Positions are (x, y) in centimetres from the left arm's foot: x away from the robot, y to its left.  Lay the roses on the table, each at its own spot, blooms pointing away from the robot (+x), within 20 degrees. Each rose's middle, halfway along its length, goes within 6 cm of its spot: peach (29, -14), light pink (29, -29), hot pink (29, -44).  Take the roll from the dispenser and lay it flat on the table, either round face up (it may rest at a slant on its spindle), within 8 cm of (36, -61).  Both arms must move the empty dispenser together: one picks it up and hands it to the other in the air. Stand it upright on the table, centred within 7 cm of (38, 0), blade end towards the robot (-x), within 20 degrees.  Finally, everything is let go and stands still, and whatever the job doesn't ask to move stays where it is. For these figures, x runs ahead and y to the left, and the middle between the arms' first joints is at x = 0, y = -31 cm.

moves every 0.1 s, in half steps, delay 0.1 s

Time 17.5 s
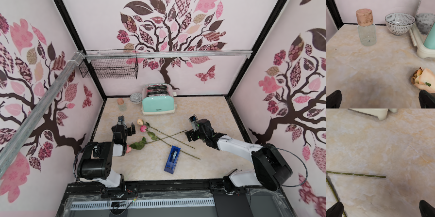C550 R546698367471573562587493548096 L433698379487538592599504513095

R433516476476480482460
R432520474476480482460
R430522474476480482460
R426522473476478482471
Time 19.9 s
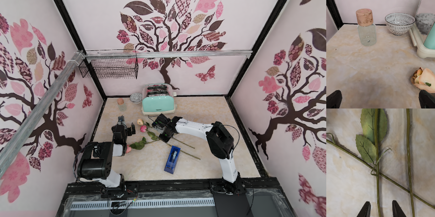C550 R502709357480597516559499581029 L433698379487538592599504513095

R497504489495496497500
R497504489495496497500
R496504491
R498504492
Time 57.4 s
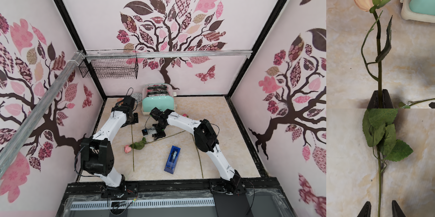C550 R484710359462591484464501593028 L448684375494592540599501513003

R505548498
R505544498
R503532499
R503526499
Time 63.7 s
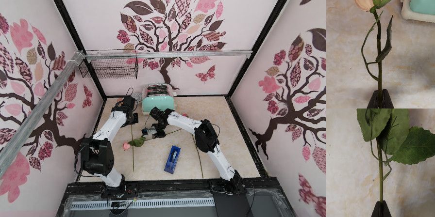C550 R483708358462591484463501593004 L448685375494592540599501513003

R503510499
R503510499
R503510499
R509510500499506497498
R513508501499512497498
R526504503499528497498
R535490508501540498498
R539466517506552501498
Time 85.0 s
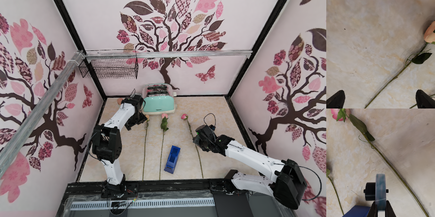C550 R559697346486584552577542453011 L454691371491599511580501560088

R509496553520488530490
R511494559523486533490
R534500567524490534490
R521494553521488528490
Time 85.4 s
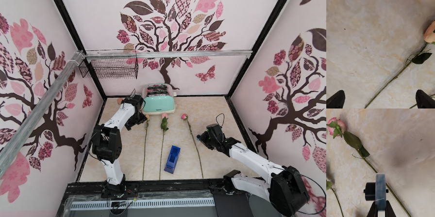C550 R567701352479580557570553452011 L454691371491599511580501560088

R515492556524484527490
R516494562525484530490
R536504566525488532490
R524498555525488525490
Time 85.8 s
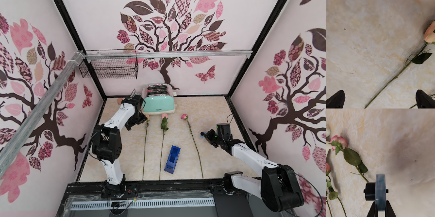C550 R575704359472574561562562452011 L454691371491599511580501560088

R519490556529486525490
R522486563531484526490
R538492567530488528490
R531490556529490523490
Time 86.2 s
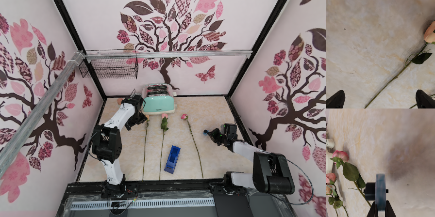C550 R583709365466568564554571454011 L454691371491599511580501560088

R518484554530486519490
R513480551532486516490
R513486546529488514490
R517484544527490513490
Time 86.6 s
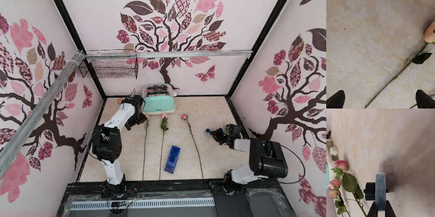C550 R587712369460562567547577457011 L454691371491599511580501560088

R513482539525490509490
R509486533521490507490
R504490525519492504490
R502496522517492503490
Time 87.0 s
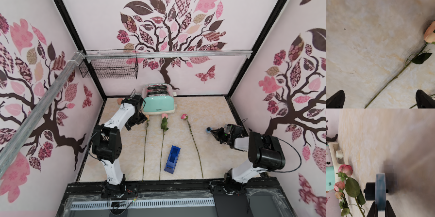C550 R589713372457557570545581462011 L454691371491599511580501560088

R501500519514492503490
R501504514511494504490
R501504510508494502490
R502506505506496501490
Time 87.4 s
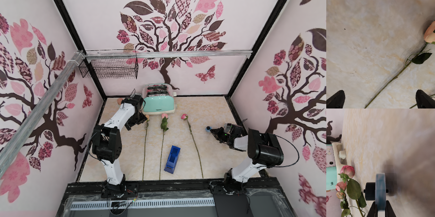C550 R589713374456554572545582466011 L454691371491599511580501560088

R503506504503496502490
R503506504503496502490
R501506503
R501506503
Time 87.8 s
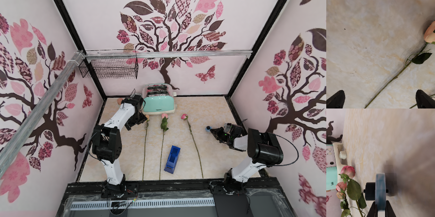C550 R589713375456553572545583467011 L454691371491599511580501560088

R502506501
R502504501
hold
hold
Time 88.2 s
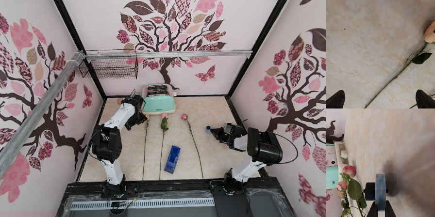C550 R589714375455552573545584469011 L454691371491599511580501560088

hold
hold
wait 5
R499502497499500502520
R499502497499500502520
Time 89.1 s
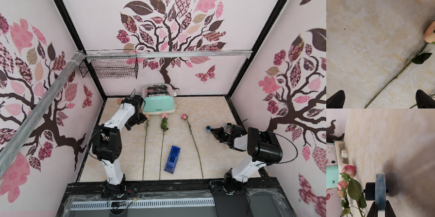C550 R589714375455552572545583469015 L454691371491599511580501560088

R500502500500500500516
R500490504
R499486506507500499500
R499486506507498499500
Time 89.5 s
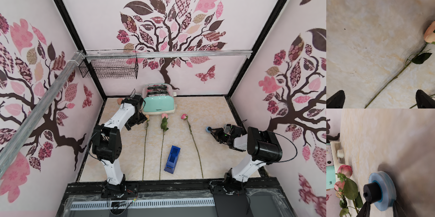C550 R589716374455554571545583466030 L454691371491599511580501560088

R505482496507498499500 L503500499503504502500
R510480487 L506498497506508501500
R497472464498496495500 L511496492516520504500
R478468444493492492500 L515492485523530508500
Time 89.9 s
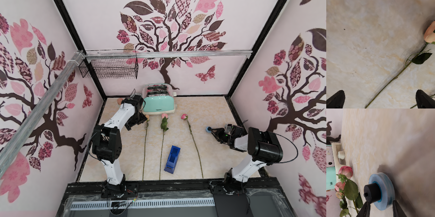C550 R591714373456554572545583466030 L454692371491599512581500559088

R450470438483486486500 L518482485529534509500
R429486438473484483500 L522476494534534510500
R420502437466486483500 L519480504532532509500
R425506438462490481500 L516486504531530510500
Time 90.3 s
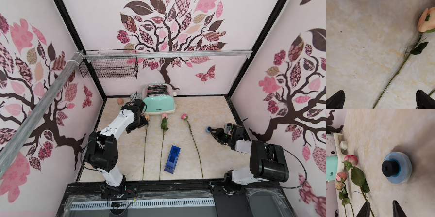C550 R582707365454560565555577467030 L457690366490596525589497545088

R433502444463494480500 L517488503529530509500
R434494450464494478500 L518486501529532509500
R435490452465496476500 L520482502531532510500
R439488450465498476500 L519482504532532509500
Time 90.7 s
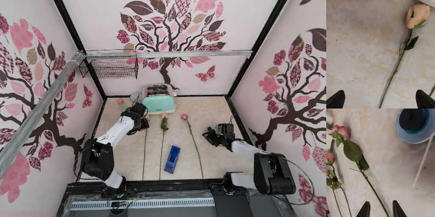C550 R569706358456574551566565463030 L459689364491593537595497531088

R440488448465500476500 L520482502532532509500
R442488447465500476540 L519482504532530509500
R443486446466500474540 L520482504532532509500
R445490447466500474539 L522480505532530509500
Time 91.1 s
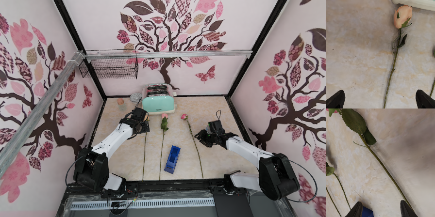C550 R555702351461584538575553460069 L461689362494587549599497516088

R446494445465500472520 L523480504532532509500
R446496445465500472510 L523480504534532510500
R446492445466500470500 L523480504534532510500
R446490445468500471500 L523478504533530507500
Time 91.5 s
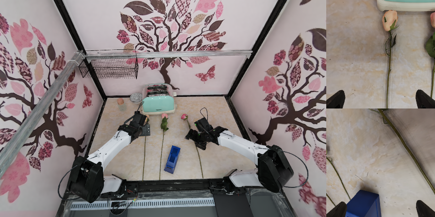C550 R543699345469592523583538459088 L463688361499581559600501501088

R447490443466500470500 L525476505533530507500
R450490442467498468500 L526476503533532507500
R451492441467498468500 L527476501533532507500
R457496442471498470500 L527476501534530505500
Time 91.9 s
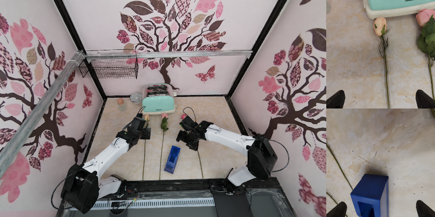C550 R529697339478597508589523461089 L465687359504574567599505488088

R468498446473498471500 L528476504530528503500
R479498452476500473500 L528478504527526501500
R494498462482502479500 L526480507521520500500
R497498464483502481500 L526482503521520500500
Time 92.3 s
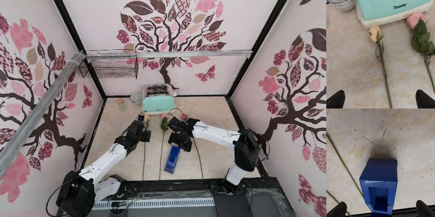C550 R521696334486599499592512462089 L466686359509567574597510479088

R499498465485500482500 L527482501521522500500
R494500469486500483500 L524484498519522499500
R494500469487500486500 L525480500519520499500
R496500470487500486500 L525482500517518498500
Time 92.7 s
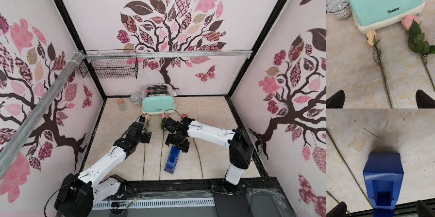C550 R519696332491599495592507463089 L467685358513563576595514473088

R497498473487500486500 L525484500517518498500
R498498474489500487500 L523486499515516497500
R503500474490500490500 L524484498518520496500
R506500476490500490500 L527482497520522497500
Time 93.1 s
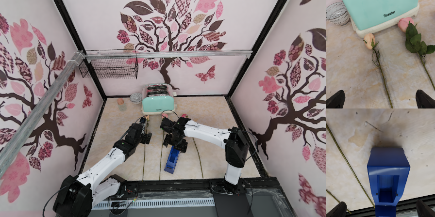C550 R517696331493599493593504463089 L468685358515561578594516469088

R507500479491502491500 L524482498518520496500
R508500482492502489500 L522482501515514497500
R508500482494502490500 L520484502512510495500
R508500482493502492500 L517486503509508496500
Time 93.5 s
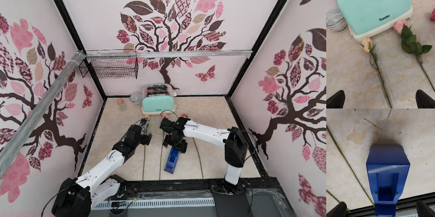C550 R516695330493599492593503463089 L469684357519558580592518465088

R510500483493500492500 L516488500509508496500
R508502486495500493500 L516488500509508496500
R508502490497500494500 L513490501507506495500
R503500495 L509492500505504496500
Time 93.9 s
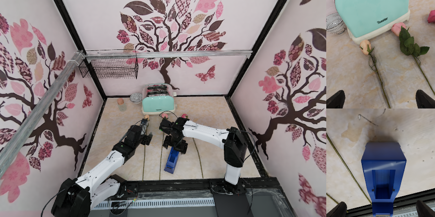C550 R517696328496599489593499463089 L470684357521555580591519463088

L506494501
hold
hold
hold
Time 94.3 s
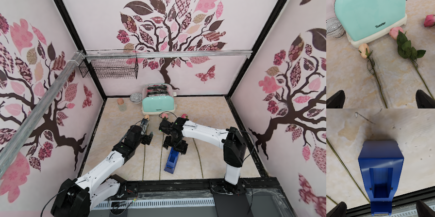C550 R517695328497599489593498463089 L471683358523554581591518462088

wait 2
R502514505
R502524508
R507552513
R510578515
R510588515
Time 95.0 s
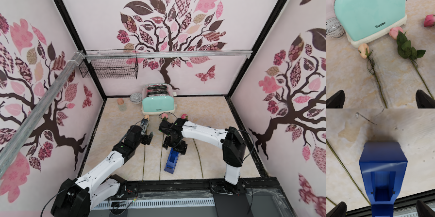C550 R518700328498599488593498463089 L471683358523554581591518462088

R504586518
R499562518504500505500
R497544517503500506500
R498526515504500505500
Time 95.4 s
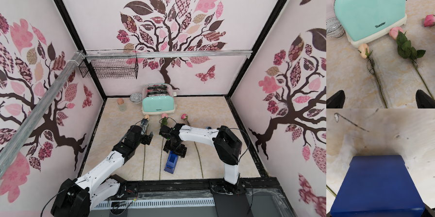C550 R518711328499599488593497463089 L471683358523554581591518462088

R502516513
R507514508
R510512506
R511512504500498500460
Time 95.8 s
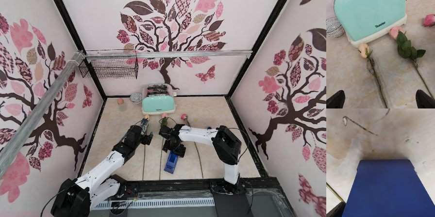C550 R517712329497599489593499463089 L471683357523554581591518462088

R512512502498498499460
R511510504498500499460
R502504508502500501460
R501504507502500501460
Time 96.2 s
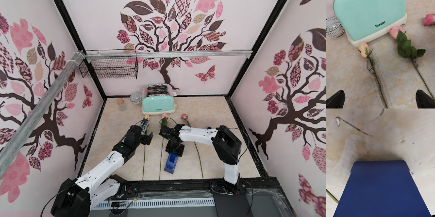C550 R518712329498599488593498463059 L471683357523554581591518462088

R502504505502500501460
R501490507
R501476507
R501444507
R501414507
R499404506
